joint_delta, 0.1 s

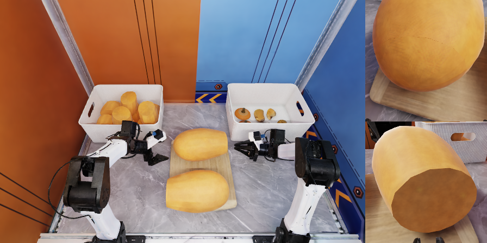R joints -8 119 57 9 -83 -52, 391 -193 82, 21 97 -10, 98 -21 1, 15. L joints -3 100 60 -23 54 58, 361 148 107, 23 -82 -52, -97 -25 -3, 93. Camera -129 57 873, 65 1 -76, 0 -100 -1

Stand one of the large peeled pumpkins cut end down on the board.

R508501486562506547499 L530551440691622491500
